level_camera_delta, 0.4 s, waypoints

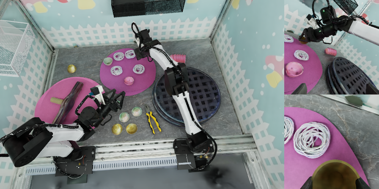R -28 837 731, -28 81 51, 90 3 43, 57. L -135 721 384, 57 -3 82, 67 -56 -48, 79. Camera 899, -2 89 46, 100 2 0

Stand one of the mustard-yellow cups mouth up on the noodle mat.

R506500501500501496490 L500500500500500500501
